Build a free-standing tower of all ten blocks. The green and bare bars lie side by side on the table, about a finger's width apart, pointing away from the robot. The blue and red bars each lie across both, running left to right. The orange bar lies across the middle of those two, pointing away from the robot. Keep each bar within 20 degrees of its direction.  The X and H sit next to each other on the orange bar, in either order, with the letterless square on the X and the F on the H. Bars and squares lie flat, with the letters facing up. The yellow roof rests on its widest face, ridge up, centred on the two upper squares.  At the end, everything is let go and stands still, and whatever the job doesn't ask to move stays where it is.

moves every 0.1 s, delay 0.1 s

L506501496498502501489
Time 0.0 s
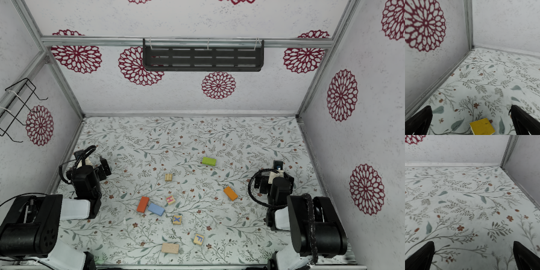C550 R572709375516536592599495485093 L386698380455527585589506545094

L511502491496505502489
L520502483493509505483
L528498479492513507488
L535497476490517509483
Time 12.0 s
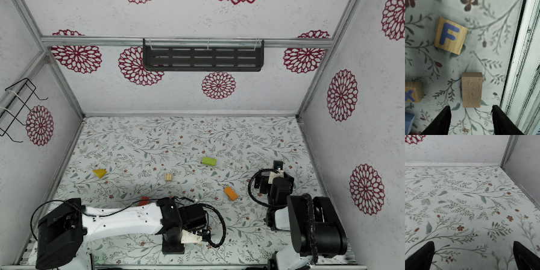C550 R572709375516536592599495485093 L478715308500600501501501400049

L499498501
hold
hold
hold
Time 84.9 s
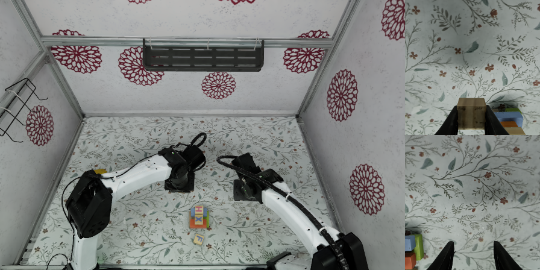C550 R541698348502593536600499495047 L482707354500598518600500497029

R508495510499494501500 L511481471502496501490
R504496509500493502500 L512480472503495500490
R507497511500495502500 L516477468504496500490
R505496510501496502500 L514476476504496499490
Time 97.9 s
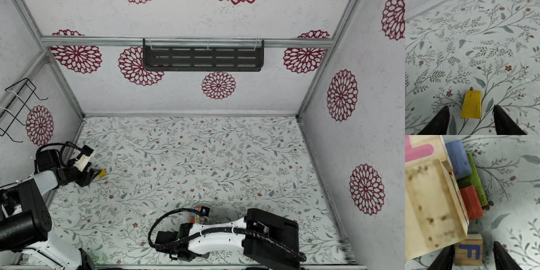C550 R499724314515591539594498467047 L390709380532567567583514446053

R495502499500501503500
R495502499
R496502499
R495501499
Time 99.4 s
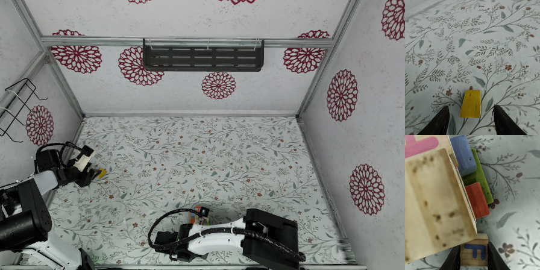C550 R498724314513591539594501466029 L390710380532567566583513446053

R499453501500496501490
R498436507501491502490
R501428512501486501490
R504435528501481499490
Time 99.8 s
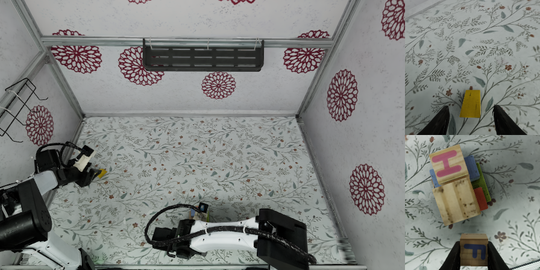C550 R496713314510591540595503470029 L390710380532567566583513446053

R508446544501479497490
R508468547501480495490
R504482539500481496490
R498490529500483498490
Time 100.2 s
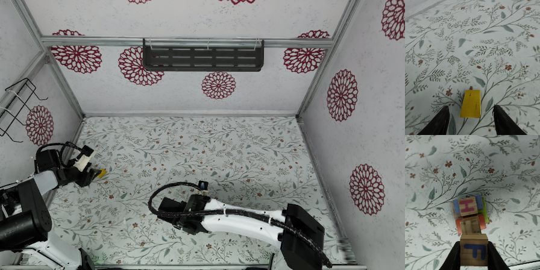C550 R499700327507591540598501482029 L390710380532567566583513446053

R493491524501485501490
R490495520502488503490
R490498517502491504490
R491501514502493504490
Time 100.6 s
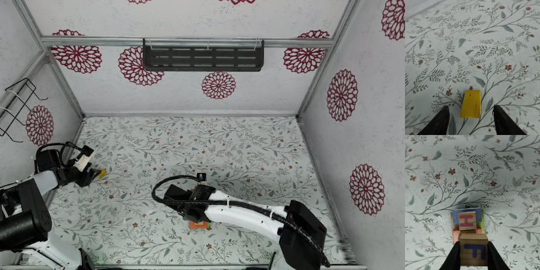C550 R499700333505592540600498493029 L390710380532567566583513446053

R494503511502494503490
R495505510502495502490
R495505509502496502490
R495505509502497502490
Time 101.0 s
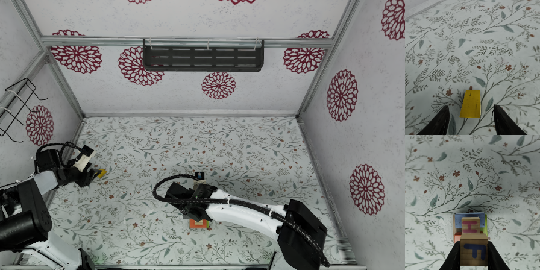C550 R499702334502592540600499498029 L389710380532567566583513446053

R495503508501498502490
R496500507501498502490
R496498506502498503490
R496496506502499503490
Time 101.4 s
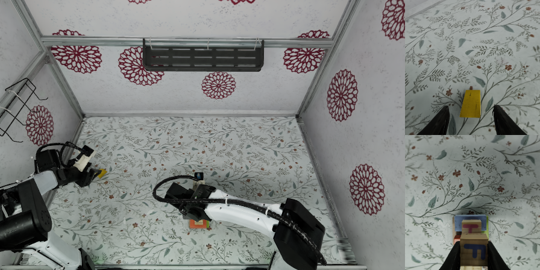C550 R498704335502592540600498499029 L389710380532567566583513446053

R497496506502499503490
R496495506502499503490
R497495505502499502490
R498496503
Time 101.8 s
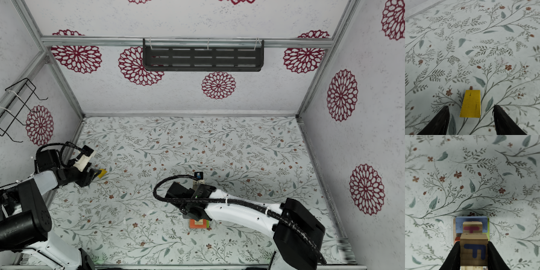C550 R498704336501591540600499499029 L389710380532567566583513446053

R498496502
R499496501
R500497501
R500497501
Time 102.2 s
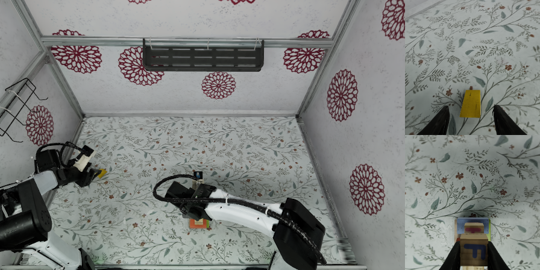C550 R497704336500591541600500500029 L389710380532567566583513446053

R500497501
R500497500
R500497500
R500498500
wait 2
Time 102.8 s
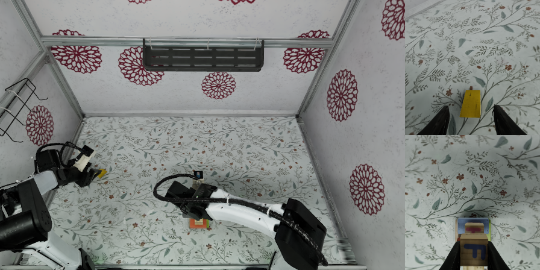C550 R497703336499591541600500500029 L389710380532567566583513446053

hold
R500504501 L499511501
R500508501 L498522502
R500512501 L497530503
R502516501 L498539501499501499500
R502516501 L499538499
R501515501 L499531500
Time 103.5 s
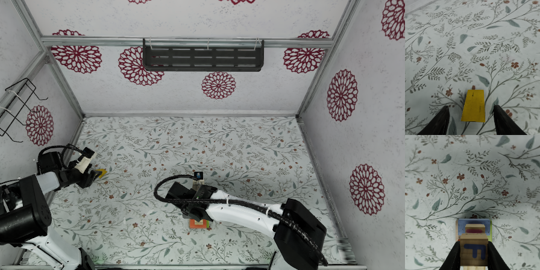C550 R497705337499591542600501500029 L388715381531567567584514447053

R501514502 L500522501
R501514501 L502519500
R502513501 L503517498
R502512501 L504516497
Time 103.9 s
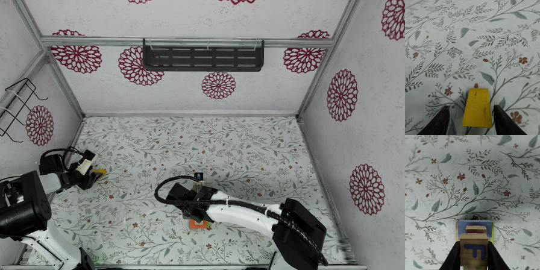C550 R497706337497591542600503500029 L387719382531567568584515447053

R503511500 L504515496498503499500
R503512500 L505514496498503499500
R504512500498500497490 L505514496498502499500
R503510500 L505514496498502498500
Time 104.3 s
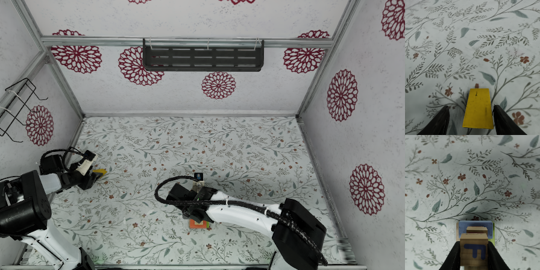C550 R497707337498591542600503500029 L387719382531567568583516447053

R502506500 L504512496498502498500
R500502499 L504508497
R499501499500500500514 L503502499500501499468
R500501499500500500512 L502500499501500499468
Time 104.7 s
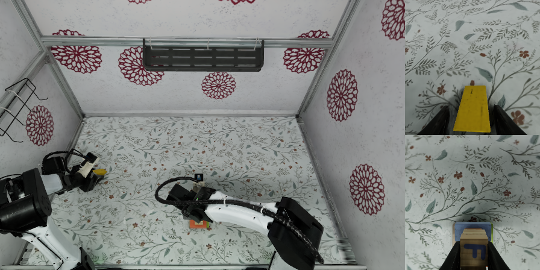C550 R498709337499591542600501500030 L388723381532568566583514446045

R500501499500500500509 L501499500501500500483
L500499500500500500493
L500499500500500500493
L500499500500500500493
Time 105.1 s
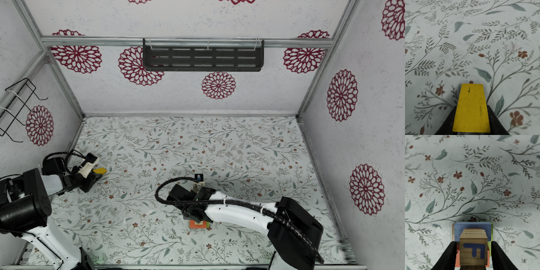C550 R498709337499591542600501500041 L388723381533567567583514445029

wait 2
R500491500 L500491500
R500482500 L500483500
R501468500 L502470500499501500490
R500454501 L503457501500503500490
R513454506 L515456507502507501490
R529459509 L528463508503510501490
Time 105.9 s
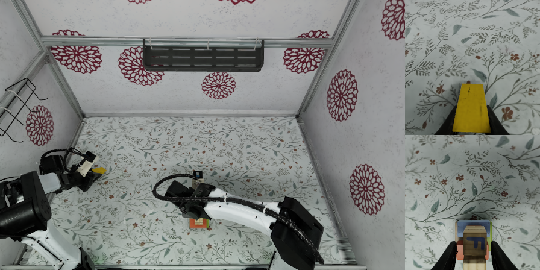C550 R497703338500591541600500500041 L389718380534568565582512444029

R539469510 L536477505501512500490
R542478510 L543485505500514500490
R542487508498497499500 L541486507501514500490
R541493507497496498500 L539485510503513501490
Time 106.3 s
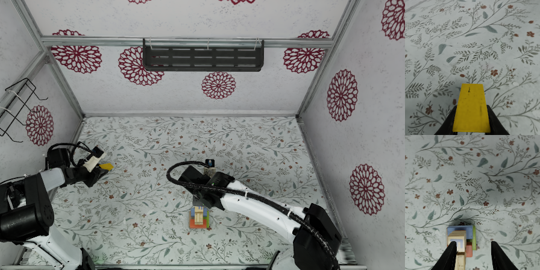C550 R508694343500590543600502496041 L399713381542568560575511435029

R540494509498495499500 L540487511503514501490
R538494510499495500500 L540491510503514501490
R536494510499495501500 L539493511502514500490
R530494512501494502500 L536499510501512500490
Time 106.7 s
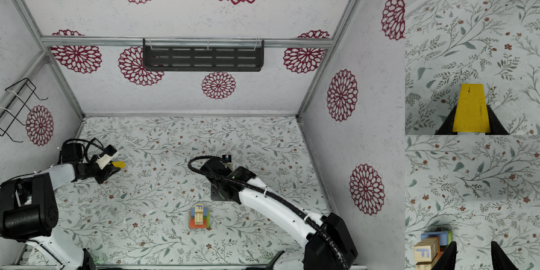C550 R523694347504591541600498495041 L412711383550568554565513425029

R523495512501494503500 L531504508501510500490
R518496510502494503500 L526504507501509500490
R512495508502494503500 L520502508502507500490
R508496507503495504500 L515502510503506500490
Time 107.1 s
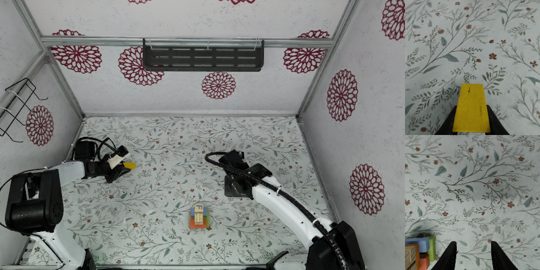C550 R533695350504592539600497496041 L422714383555569547556511418029

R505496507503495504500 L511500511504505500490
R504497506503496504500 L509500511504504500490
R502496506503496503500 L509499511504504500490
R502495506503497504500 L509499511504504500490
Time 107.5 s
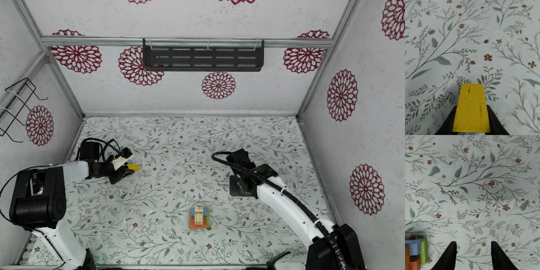C550 R537696352503592539600498498041 L425717384557569545553510416029

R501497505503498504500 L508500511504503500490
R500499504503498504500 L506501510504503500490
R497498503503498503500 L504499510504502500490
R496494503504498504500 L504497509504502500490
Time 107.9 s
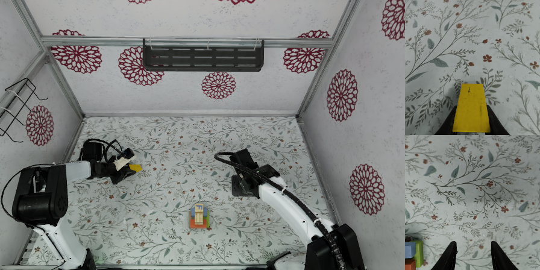C550 R538698352503592538600498498041 L426719384558569544552511415029

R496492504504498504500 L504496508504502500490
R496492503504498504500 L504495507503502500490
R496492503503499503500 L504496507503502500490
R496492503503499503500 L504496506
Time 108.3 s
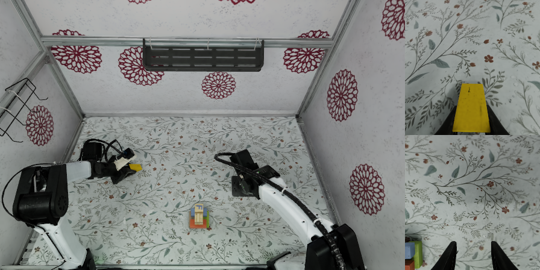C550 R538698352502592539600498499041 L426719385558568545552512415029

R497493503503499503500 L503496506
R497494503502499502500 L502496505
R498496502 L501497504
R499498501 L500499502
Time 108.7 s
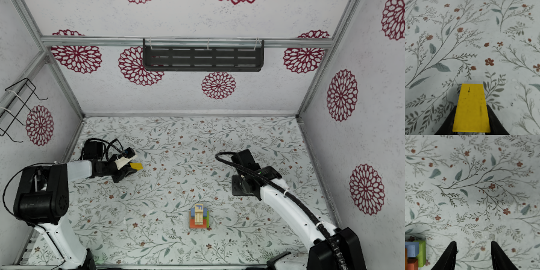C550 R538697353500591541600500500041 L427718386559567545550513415029

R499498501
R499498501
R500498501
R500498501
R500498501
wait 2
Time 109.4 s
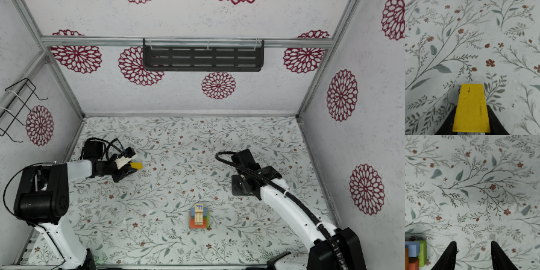C550 R537697353499591541600501500041 L427718386559567545550514415029

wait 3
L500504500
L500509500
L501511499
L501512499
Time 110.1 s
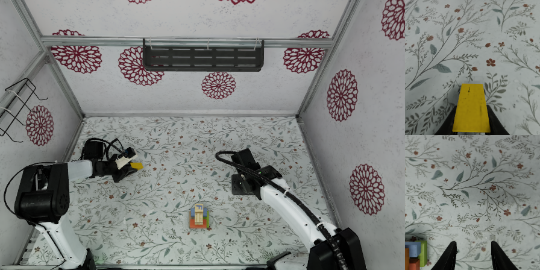C550 R537696353499591541600501500041 L427719387559567545550514415029

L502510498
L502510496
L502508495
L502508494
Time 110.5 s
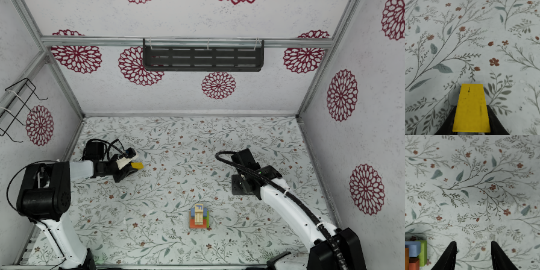C550 R537696353499591541600501500041 L427720388559566546550515415029

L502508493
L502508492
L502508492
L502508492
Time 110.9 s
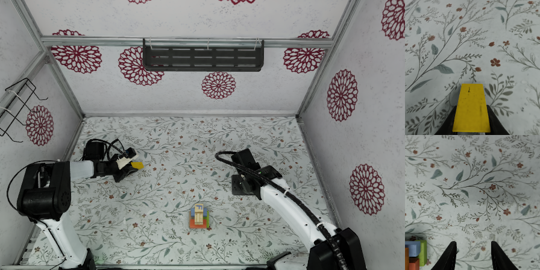C550 R537696353499591541600501500041 L427721388559566547550516415029

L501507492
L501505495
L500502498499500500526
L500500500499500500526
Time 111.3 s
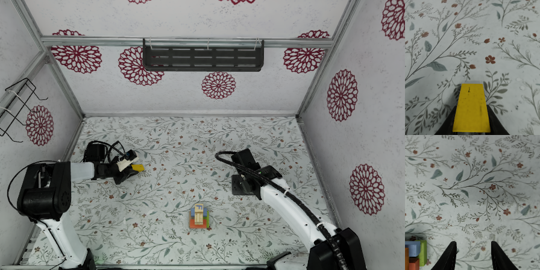C550 R537696353499591541600501500041 L428722386559567545550514414032

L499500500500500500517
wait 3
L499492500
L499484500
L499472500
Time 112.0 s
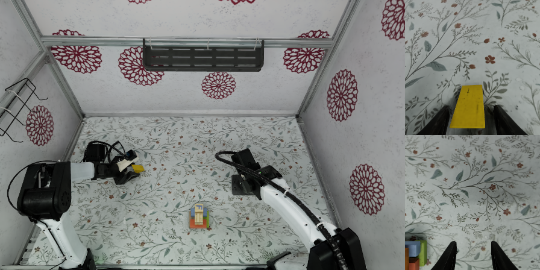C550 R537696353499591541600501500041 L428722386559567545550514414053

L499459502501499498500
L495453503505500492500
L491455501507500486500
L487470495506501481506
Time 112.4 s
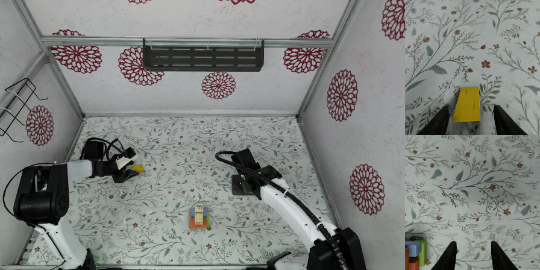C550 R537696353499591541600501500041 L428717385561566544550511414053

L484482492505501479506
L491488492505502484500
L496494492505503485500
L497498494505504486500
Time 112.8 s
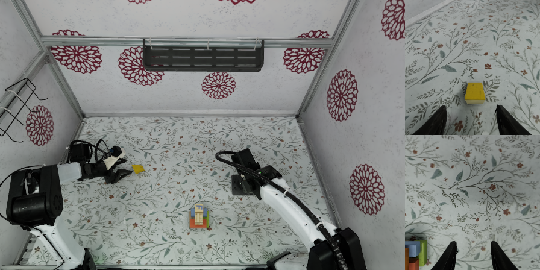C550 R537696353499591541600501500041 L422712384570553548553505416059

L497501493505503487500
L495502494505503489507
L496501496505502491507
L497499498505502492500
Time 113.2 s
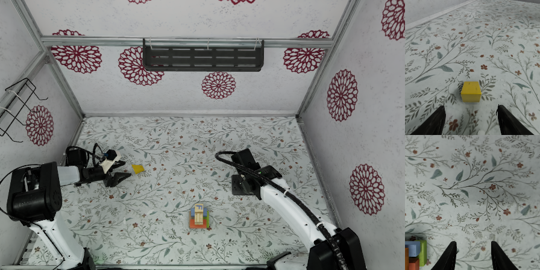C550 R537696353499591541600501500041 L421714382576544547552501415064

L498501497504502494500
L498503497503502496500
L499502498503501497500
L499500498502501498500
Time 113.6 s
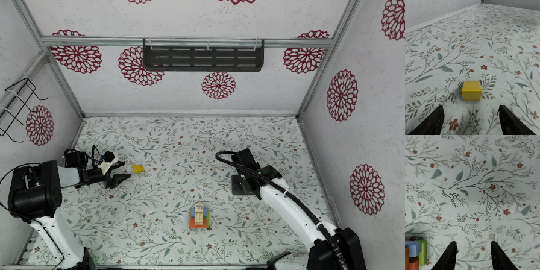C550 R537696353499591541600501500041 L420716382579539548552500414065

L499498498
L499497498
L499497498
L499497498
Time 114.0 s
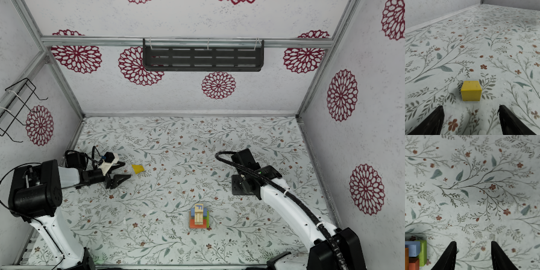C550 R537696353499591541600501500041 L421716382579539548551501414065

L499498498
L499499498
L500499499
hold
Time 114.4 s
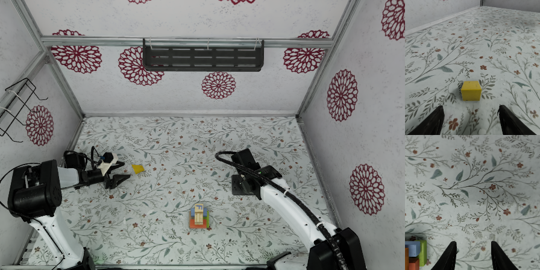C550 R537696353499591541600501500041 L420716382580537548551501414065

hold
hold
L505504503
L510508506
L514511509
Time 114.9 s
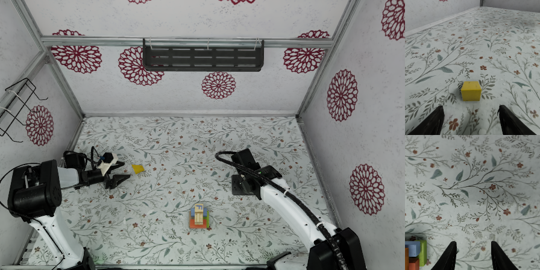C550 R537696353499591541600501500041 L420716382580537548551502414065

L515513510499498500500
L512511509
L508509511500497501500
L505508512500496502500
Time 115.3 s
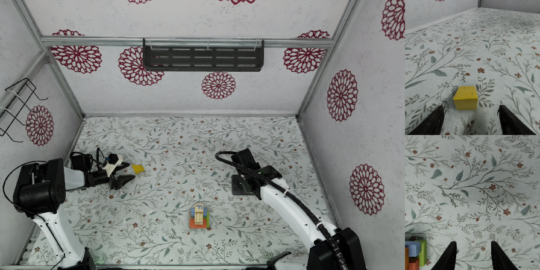C550 R537696353499591541600501500041 L425718383581535547550501413065

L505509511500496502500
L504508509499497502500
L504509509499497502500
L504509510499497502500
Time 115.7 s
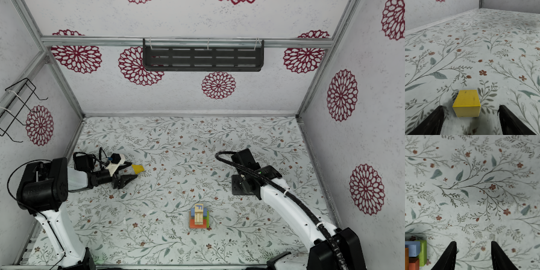C550 R537696353499591541600501500041 L427720384581534548551501414065

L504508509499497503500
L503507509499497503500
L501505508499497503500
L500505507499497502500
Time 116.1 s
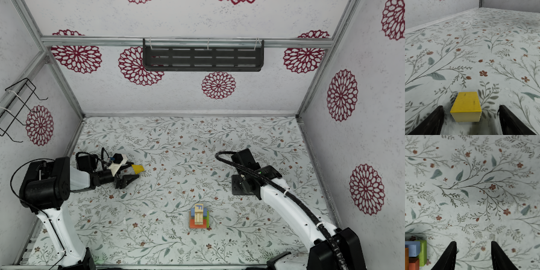C550 R537696353499591541600501500041 L428721385581534548551501414065

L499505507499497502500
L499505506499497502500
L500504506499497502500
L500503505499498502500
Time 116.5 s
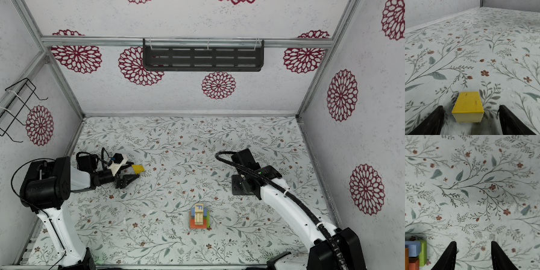C550 R537696353499591541600501500041 L428721386580535549551501414065

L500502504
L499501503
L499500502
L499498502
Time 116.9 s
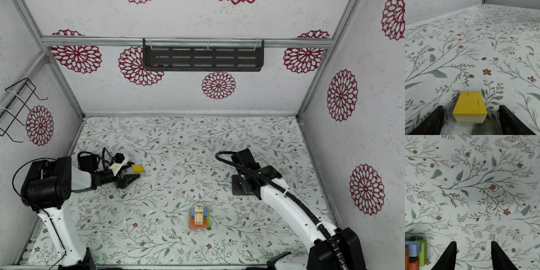C550 R537696353499591541600501500041 L428722386579537549553501415065

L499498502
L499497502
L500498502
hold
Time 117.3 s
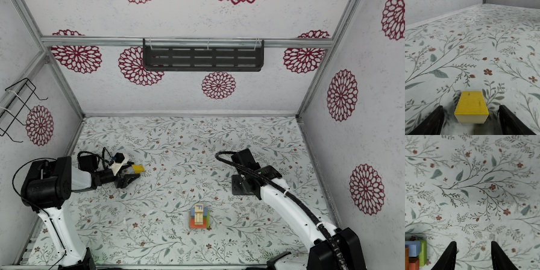C550 R537696353499591541600501500041 L428722387579537550553501415065

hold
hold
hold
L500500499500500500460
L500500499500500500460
